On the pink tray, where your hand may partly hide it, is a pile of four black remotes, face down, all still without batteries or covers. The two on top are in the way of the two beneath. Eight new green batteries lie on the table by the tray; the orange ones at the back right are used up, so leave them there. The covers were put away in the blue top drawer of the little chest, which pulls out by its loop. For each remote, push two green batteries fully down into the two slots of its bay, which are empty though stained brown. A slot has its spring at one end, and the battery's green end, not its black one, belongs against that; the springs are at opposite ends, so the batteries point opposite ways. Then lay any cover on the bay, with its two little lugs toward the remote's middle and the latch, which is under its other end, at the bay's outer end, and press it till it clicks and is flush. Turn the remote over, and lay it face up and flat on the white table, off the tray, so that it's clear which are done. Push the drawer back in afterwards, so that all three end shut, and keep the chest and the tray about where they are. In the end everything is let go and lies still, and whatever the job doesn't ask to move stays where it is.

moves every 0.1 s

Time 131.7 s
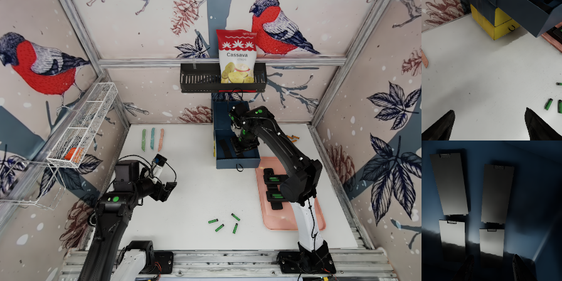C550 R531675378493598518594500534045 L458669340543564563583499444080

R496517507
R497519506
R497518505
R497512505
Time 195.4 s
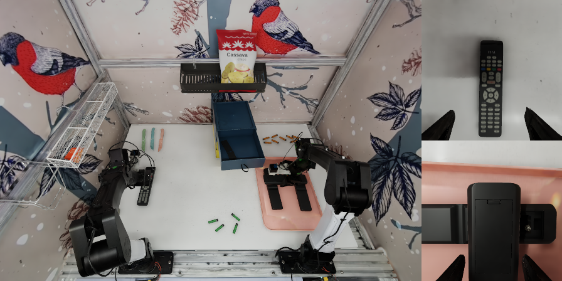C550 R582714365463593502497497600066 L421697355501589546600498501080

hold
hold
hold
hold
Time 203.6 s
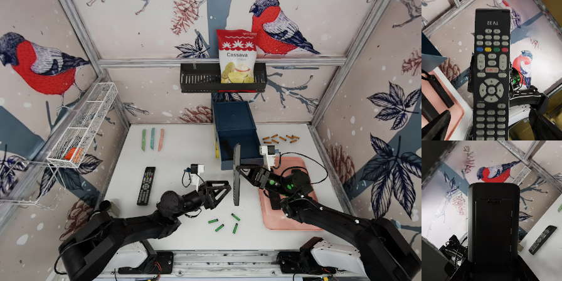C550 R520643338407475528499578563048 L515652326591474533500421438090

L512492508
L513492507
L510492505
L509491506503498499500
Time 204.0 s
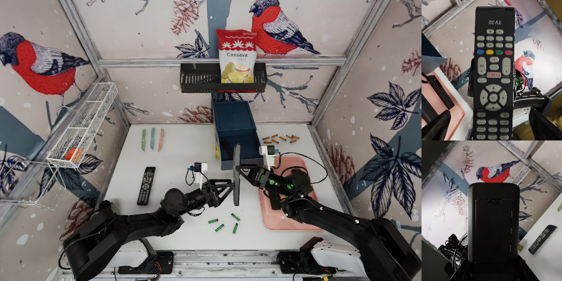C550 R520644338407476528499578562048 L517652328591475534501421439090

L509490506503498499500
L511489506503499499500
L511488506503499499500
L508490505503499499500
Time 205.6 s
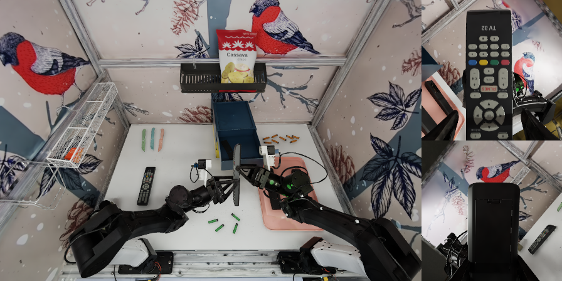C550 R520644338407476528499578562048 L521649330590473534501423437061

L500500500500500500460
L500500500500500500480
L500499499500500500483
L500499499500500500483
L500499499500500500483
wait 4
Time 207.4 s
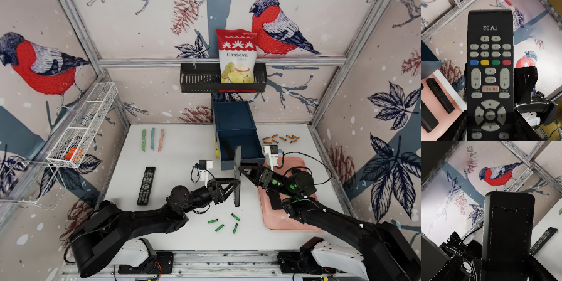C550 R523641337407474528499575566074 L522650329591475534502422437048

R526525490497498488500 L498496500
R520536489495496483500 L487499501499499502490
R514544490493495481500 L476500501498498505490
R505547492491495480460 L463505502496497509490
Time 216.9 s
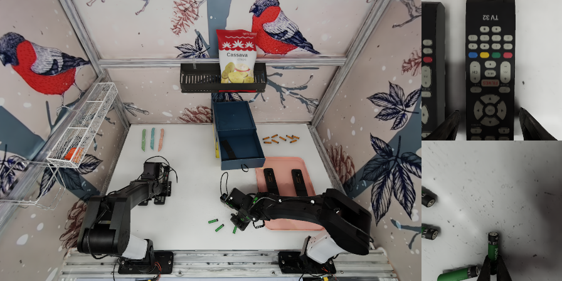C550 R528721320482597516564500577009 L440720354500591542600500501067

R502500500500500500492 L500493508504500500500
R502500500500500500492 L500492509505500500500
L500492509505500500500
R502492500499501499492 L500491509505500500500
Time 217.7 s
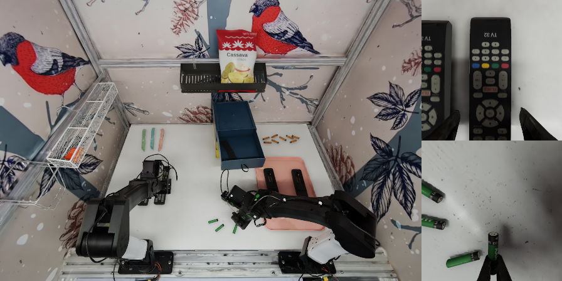C550 R528714320482597516566500575009 L440716356500589547600500501068

R516464495499507500492 L500497498
R532474488497509497492 L500497498
R532481488496508497492 L500498498
R538488489496510497492 L500496498
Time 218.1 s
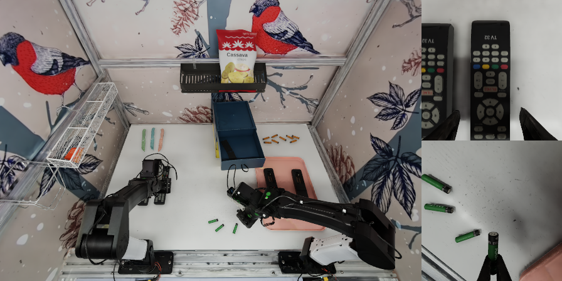C550 R534705318482597517571501570009 L440715357500588547600500501068

R543496490496511496492 L500496497
R548499489495512496492 L500495497
R547497496496512497492 L500493498
R546496503496513498492 L500492498
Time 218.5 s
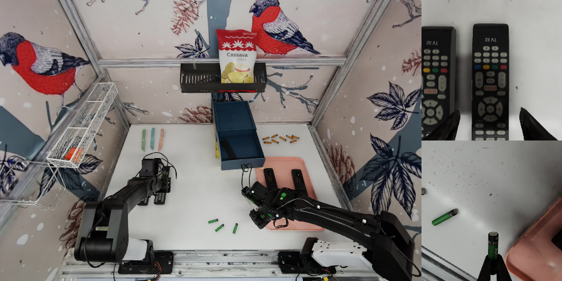C550 R548706318487598516580500559009 L440713357500588547600500501068

R543497505495511498492 L500492498
R542497507495509499492 L500492497
R540497510495507499492 L500493496
R539497512495506499492 L500493496
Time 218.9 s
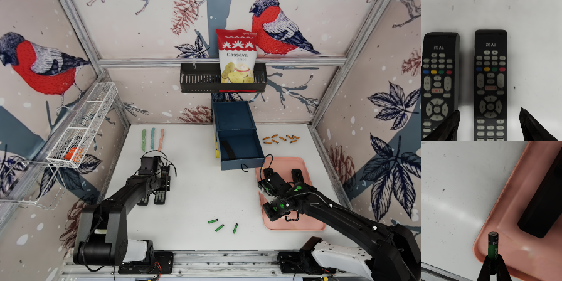C550 R562705323493598516590500544009 L440710357500588547600500501068

R537498514495505499492 L500492496
R535497516495504500492 L500492496
R532496518495504501492 L501492496
R529493524497504502492 L501492496
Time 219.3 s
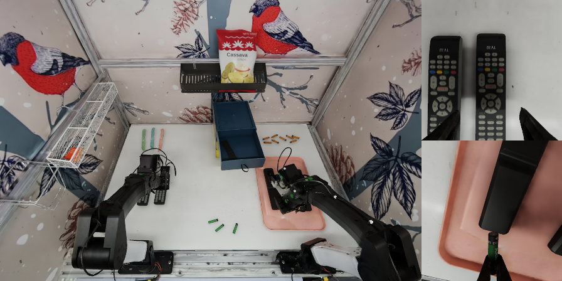C550 R576707329497599511595499531009 L440707357500588547600500501068

R526491528498505502492 L500492496
R525492530498505502492 L500492496
R523492533499505502492 L500492496
R522492536499506502492 L501492496
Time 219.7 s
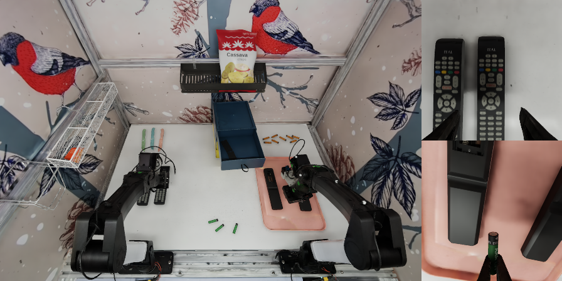C550 R586707339499600507598499521009 L440703357500588547600500501068

R521492538499506501492 L500491496
R521492540500507501492 L500491496498500500512
R522492538500508501492 L500491496498500500512
R521493535499508501492 L501493496498500500507
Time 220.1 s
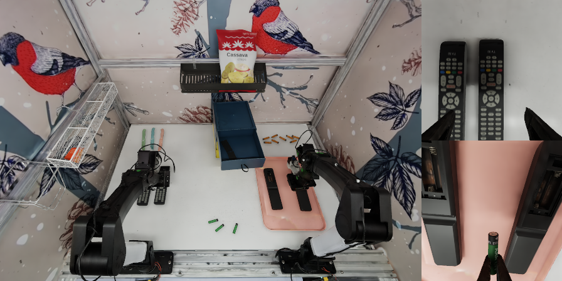C550 R593707351500600506599499511009 L440700357500588547600500501079

R516493526499506501492 L501495496
R514496517498505501492 L501496496
R514499511498505501492 L500496497
R514500510498505500492 L500496498
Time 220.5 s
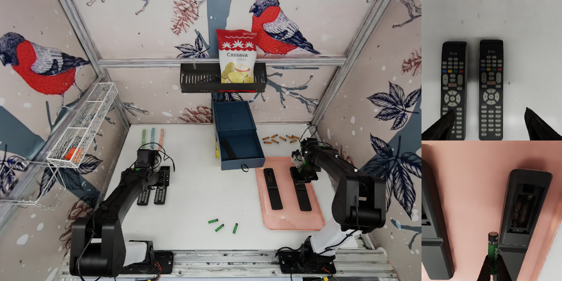C550 R598708358500600506600499505009 L440698357500589547600500501080

R512500509498505500492 L500497498
R510498508499504501492 L500497497
R509497508499504501492 L500498497
R509496507499504501492 L500497498
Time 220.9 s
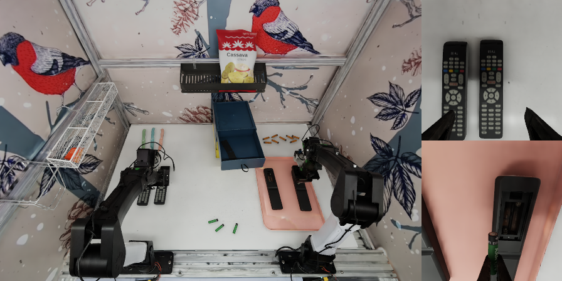C550 R601709360501600504600499501009 L440698356500589546600500501080

R507497507499503501492 L501497499
R508497506499503501492 L501498499
R507497505499503500492 L500498498
R505496503 L500499498
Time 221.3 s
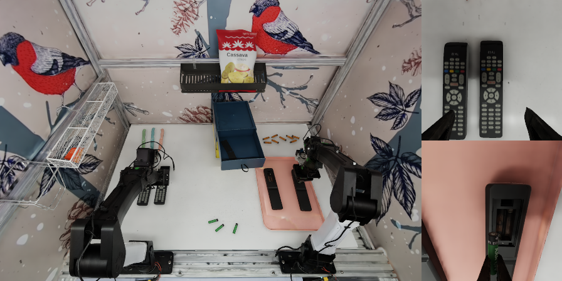C550 R603710362501600504600499498009 L440697356500589546600500501080

R503495502 L500499498
R502494502
R502494502
R502494502
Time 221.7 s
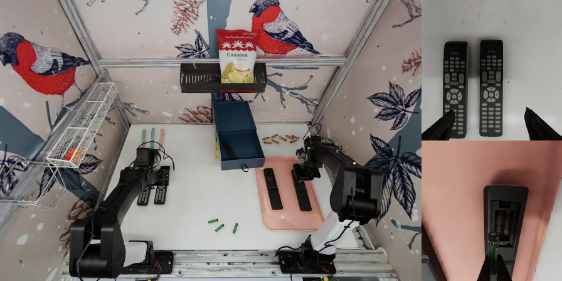C550 R603710363501600504600499498009 L440697356500589546600500501080

R502496501
R500498498
R499500497
R499500498
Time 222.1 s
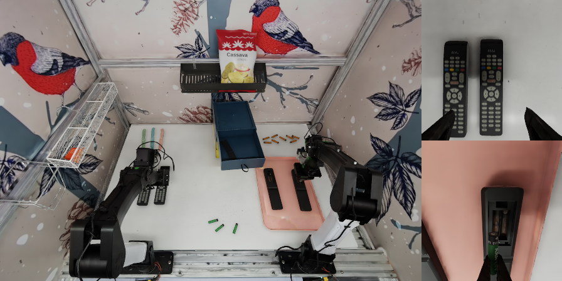C550 R604709363501600504600499497009 L440697356500589546600500501080

hold
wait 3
R501503502
R502505503
R502508504
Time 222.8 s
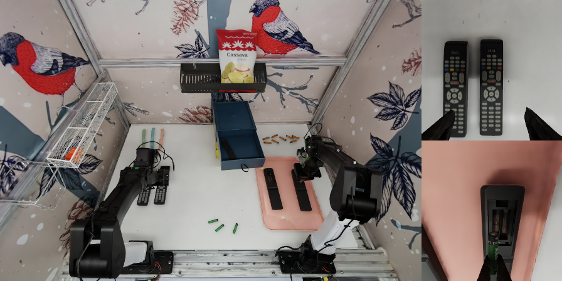C550 R604710362501600502600499497009 L440697356500589546600500501080

R503509504500500501492
R503509505
R503509506
R501508507
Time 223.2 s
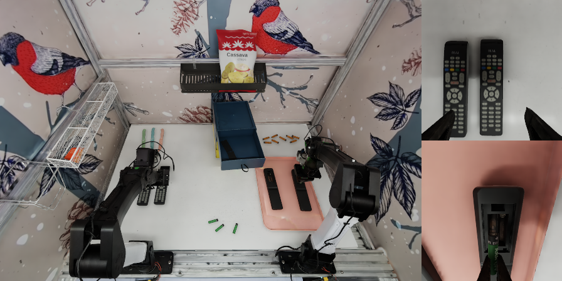C550 R605712363501600501600499496009 L440697356500589546600500501080

R499508508502498501492
R499508507
R499509507
R499505509503498501492
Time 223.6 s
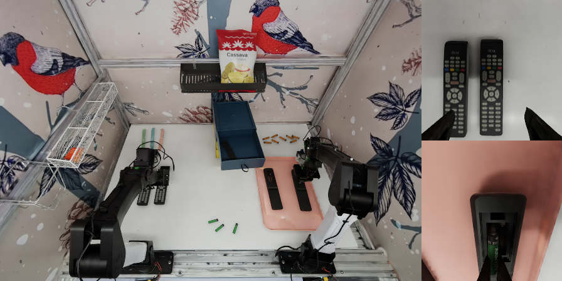C550 R605715364501600500600499496009 L440697356500589546600500501080

R499503510503498501492
R499501509503498501492
R498500507503498501492
R498500505
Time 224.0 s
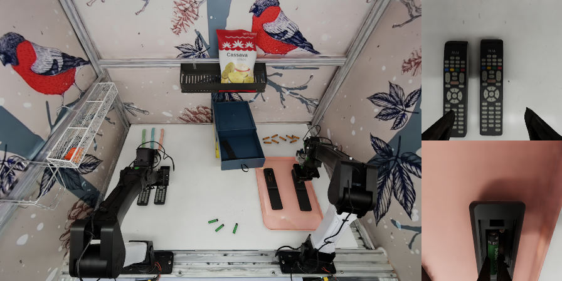C550 R605715365501600501600499496009 L440697356500589546600500501080

R498500504
R498500503
R498501502
hold
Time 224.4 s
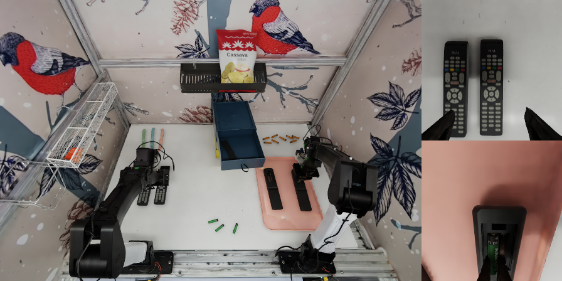C550 R605715366500600503600500497009 L440697356500589546600500501080

hold
hold
hold
R499501499499500500514
R500501499499501500507
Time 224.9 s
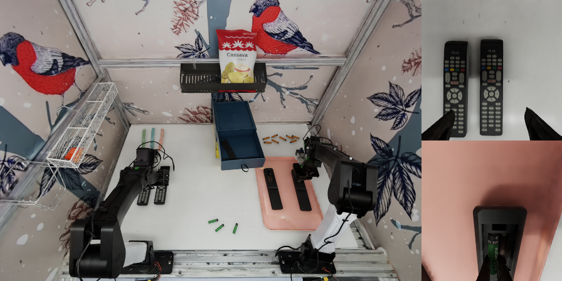C550 R605715366500600503600500497014 L440697356500589546600500501080

hold
hold
hold
hold
hold
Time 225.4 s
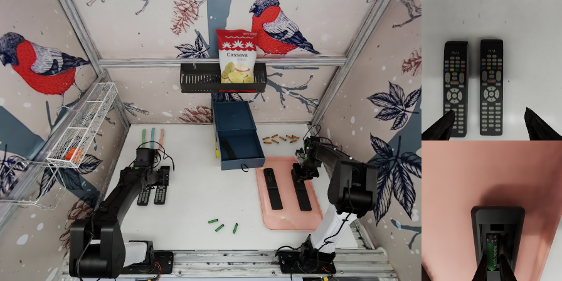C550 R605715366500600503600500497016 L440697356500589546600500501080

R500490499
R500480499
R500480500
R500484500
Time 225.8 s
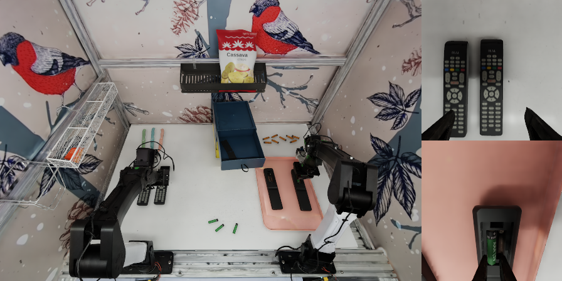C550 R605713367500600502600500497016 L440697356500589546600500501080

R501490498498500499500
R501492499497500499500
R502492500
R502496499
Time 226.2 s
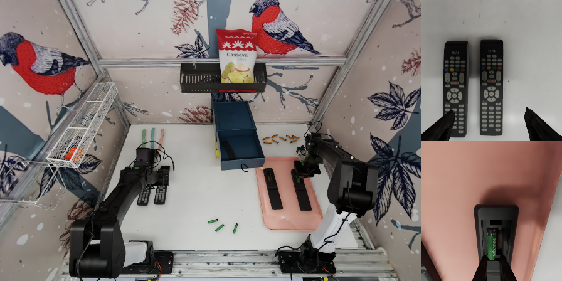C550 R605712367500600502600501497016 L440697356500589546600500501080

R502498497497501498500
R502498498
R502497499
R501497499
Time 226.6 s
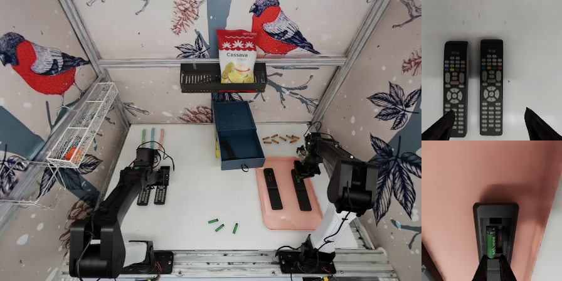C550 R605711367500600500600500496016 L440697356500589546600500501080

R500498499
hold
hold
hold
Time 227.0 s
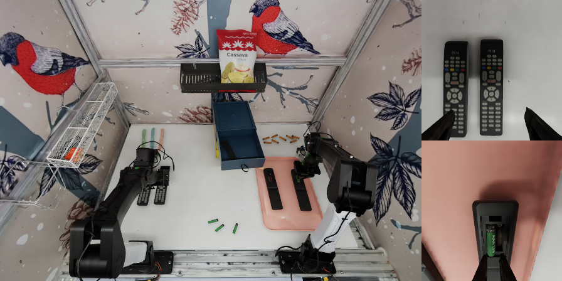C550 R605711366501600499600499496016 L440697356500589546600500501080

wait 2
R499501500501499501492
R498502499501499501492
R498505499
R498508499
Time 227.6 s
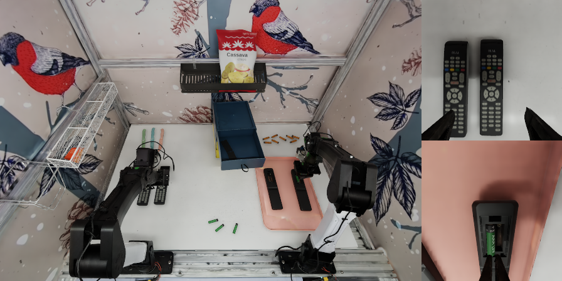C550 R605711366501600499600499496006 L440697356500589546600500501080

R498511498
R498510499
R498511500
R499513500
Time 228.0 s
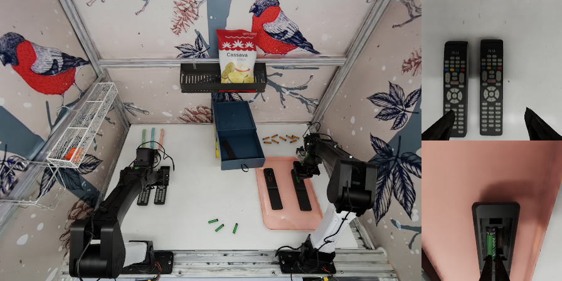C550 R605713366501600499600499496006 L440697356500589546600500501080

R498516499
R499515498
R498515497
R498514496499500500500
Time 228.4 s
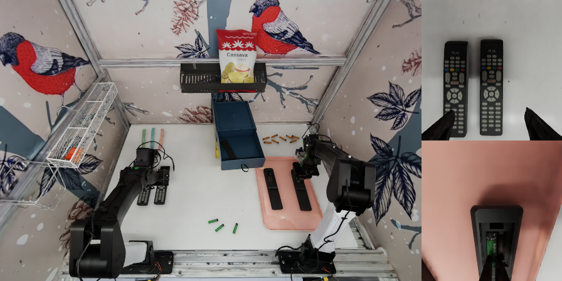C550 R605715366501600499600499496006 L440697356500589546600500501080

R498516495498500501500
R498517494
R498519493497500501500
R499521492496500501500
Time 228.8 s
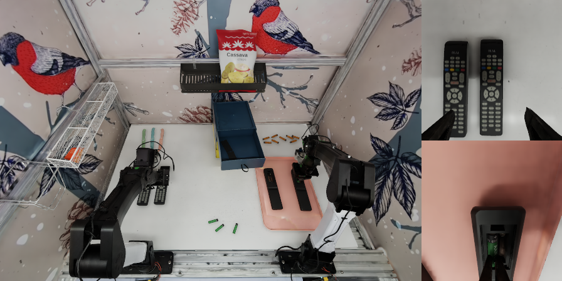C550 R605716366501600499600499497006 L440697356500589546600500501080

R498522491496500501500
R498521491496500501500
R498523490495500501500
R497526489495500502500
R497528488494500502500
R497530487494500502500
R497533486493500502500
R500500500500500500500
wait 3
R500502501
R499488499501497501500
R497475497500494501500
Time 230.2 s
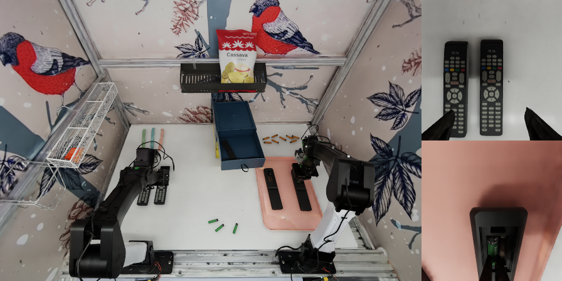C550 R605716366501600499600499497006 L440697356500589546600500501080

R490476484501486501525
R483480471501479501525
R484487470501481501514
R482495467500479501500
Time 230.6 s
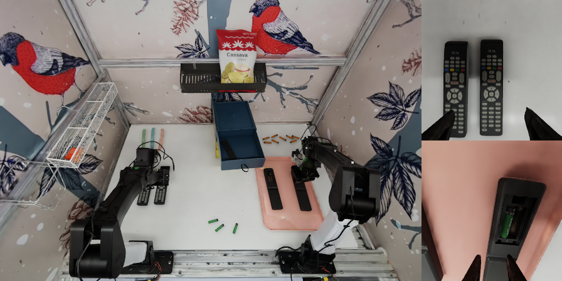C550 R601710360501600500599499512030 L440697356500589546600500501080

R481500466500478501500
R483501470500480502500
R482499471502479502500
R482499470503477502500
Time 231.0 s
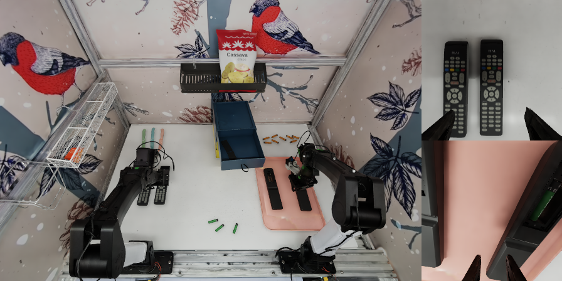C550 R596711350501600498595500530030 L440697356500589546600500501080

R483500473502480502500
R479499473503478503500
R477500472503477503500
R479501474501480503500
